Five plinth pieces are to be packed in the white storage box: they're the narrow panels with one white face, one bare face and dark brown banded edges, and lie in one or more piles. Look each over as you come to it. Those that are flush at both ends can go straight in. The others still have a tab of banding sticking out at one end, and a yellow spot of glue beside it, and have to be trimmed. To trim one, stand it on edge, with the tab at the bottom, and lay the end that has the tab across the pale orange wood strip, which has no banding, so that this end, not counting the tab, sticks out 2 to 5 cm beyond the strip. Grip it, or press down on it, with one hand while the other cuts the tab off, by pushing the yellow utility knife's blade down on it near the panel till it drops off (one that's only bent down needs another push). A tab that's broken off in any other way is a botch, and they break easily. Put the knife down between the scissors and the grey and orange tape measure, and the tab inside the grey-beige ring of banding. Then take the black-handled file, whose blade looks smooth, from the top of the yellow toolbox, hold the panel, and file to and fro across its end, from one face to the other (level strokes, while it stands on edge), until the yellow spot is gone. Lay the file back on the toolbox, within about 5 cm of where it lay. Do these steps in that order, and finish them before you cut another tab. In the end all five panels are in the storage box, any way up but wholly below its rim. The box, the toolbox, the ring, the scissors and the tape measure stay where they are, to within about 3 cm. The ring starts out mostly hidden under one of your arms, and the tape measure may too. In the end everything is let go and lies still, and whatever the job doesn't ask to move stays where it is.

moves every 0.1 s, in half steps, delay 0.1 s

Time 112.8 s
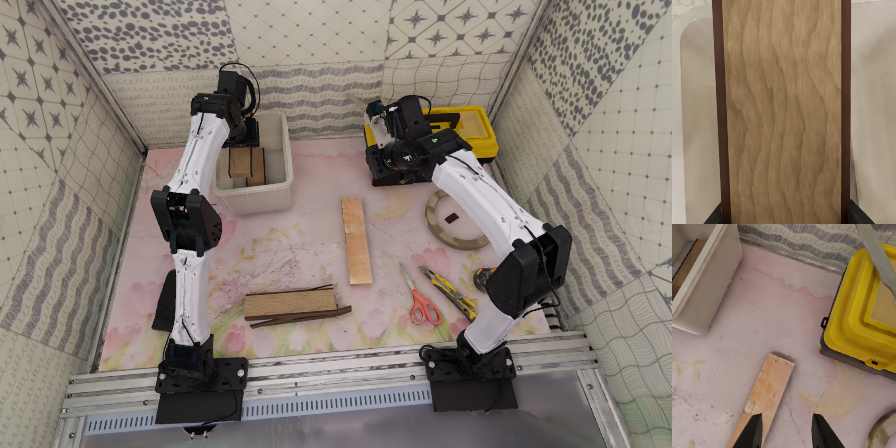C559 R526665394469575559589501546031 L439687427489587548599506513060

L489474511510492503490
L489476511510492503490
L493478511510494503490
L493486508507496502490
L496490505
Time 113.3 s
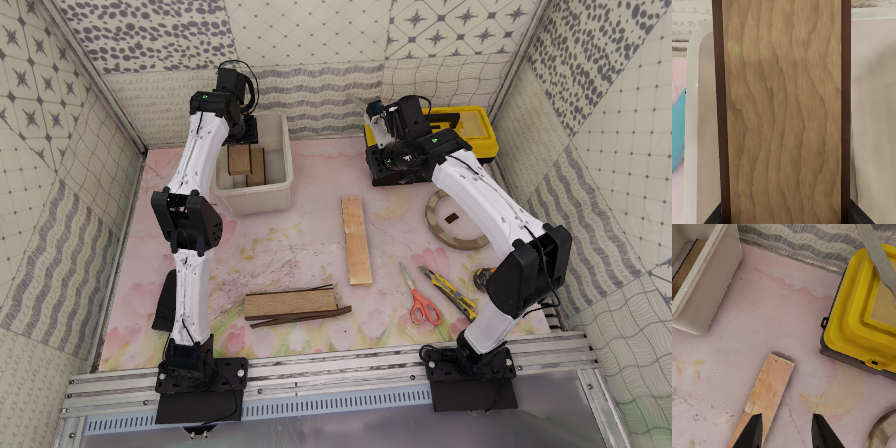C559 R526665394469575559589501546031 L438684428486586550598507517060

L499492506
L501492504
L501494502
L500496500
L500494497
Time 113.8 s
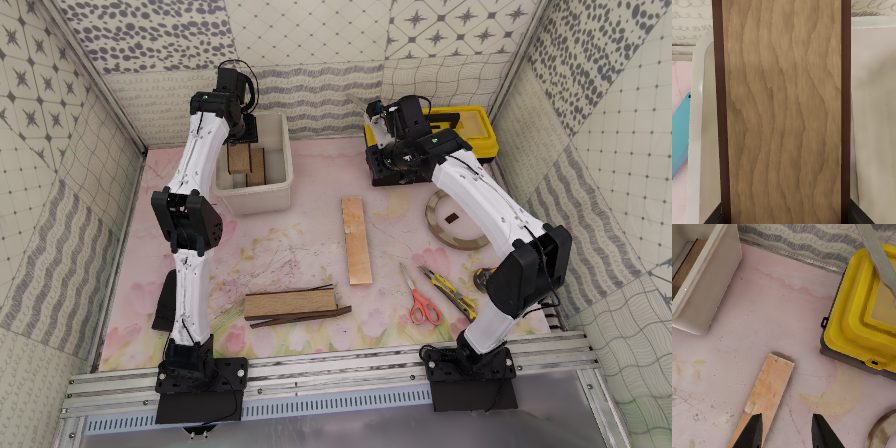C559 R526665394469575559589501546031 L438685429485585550598507517060

L500486497
L500484497
L500486497
L500484497
L500486497
L500490497
L502494499
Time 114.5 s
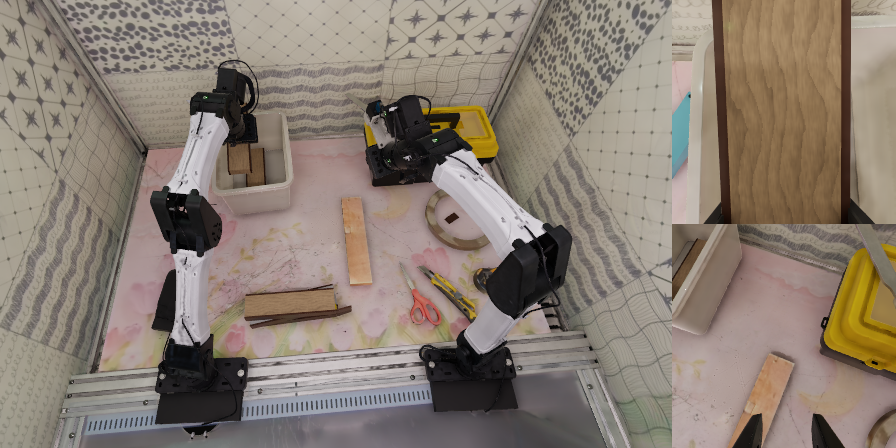C559 R526665394469575559589501546031 L438684429485585551598507517060

L502500499
hold
L500504500
L502504499
L500504500
L503516500495500496490
L506530501492500493490
L510560503489502489490
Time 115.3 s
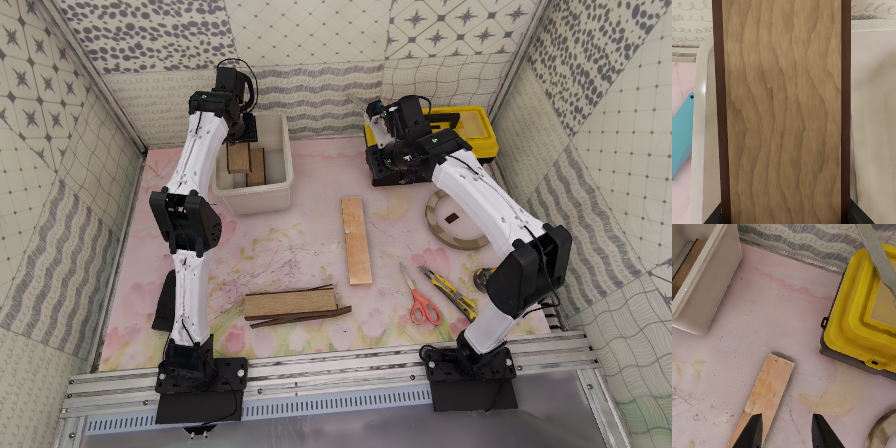C559 R526665394469575559589501546031 L438682428486584552598506517060

L512598506482500486490
L509598505482500486490
L507602509486498488490
L501616512485498491490
L497606510487498493490
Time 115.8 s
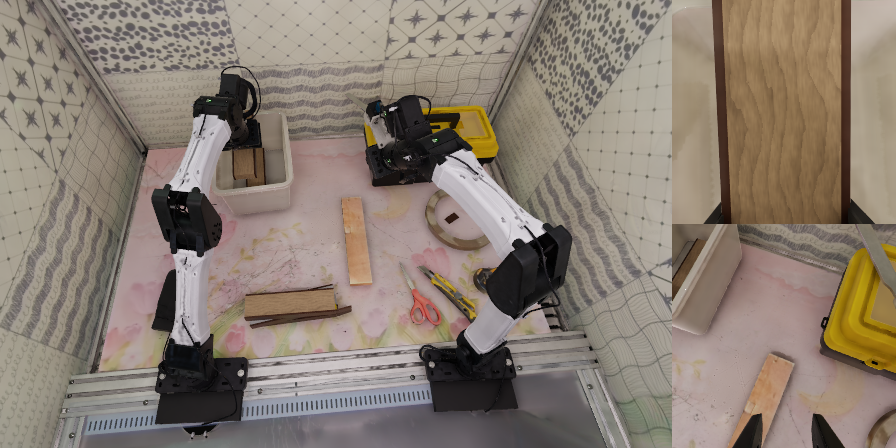C559 R526665394469575559589501546031 L441694428492589545599502515060

L496594511491498495490
L495592516494496495490
L496584511492496496490
L495584509492496496490
L493586508490498497490
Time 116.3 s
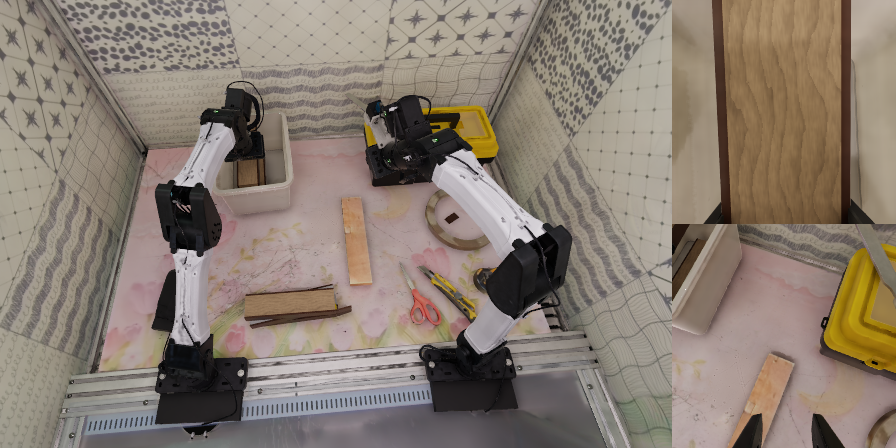C559 R526665394469575559589501546031 L441702429493590544599501515060

L494586505489498496490
L494584502488498497490
L494582502488498497490
L494580499489498499490
L493576498489498499490
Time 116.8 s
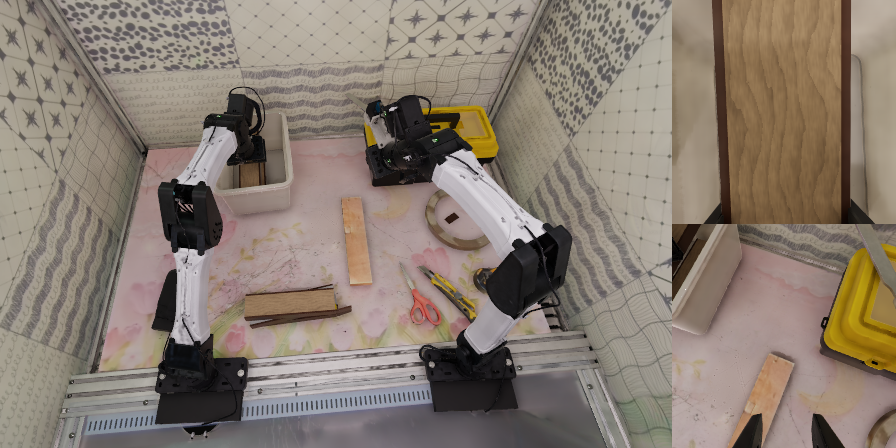C559 R526665394469575559589501546031 L441708430494590543599500515060

L492574496489498499490
L493570498489498499490
L493572498488498497490
L492572496488498497490
L492570496488498497490
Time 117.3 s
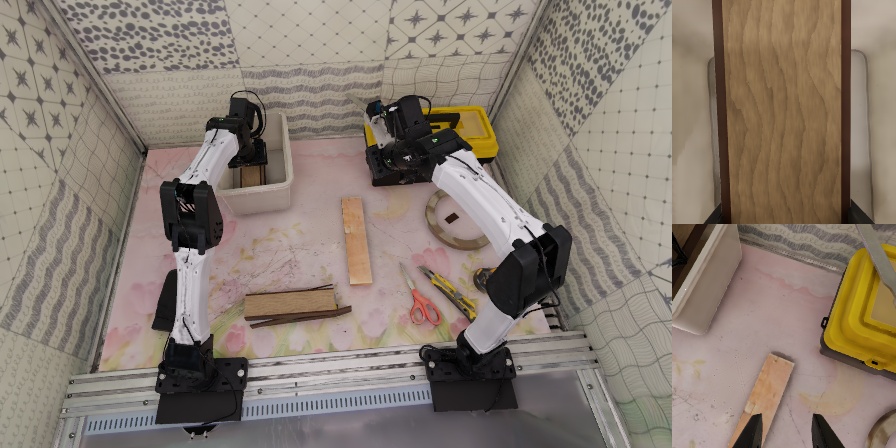C559 R526665394469575559589501546031 L441711430494591541599500515060

L492562496489496499490
L492558496489496499490
L494556495489498499490
L494556495490498497490
L492550496492498499490
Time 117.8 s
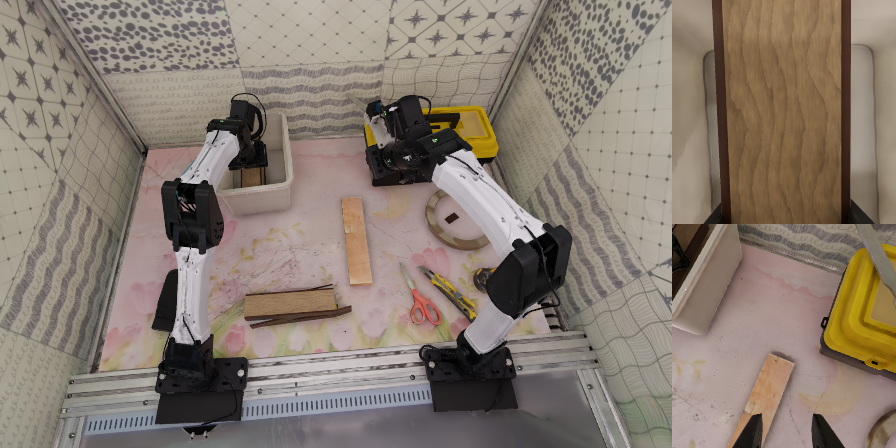C559 R526665394469575559589501546031 L441713430494591540599500515060

L492550496492498499490
L494548495492498499490
L495538494492498499490
L499520496
hold
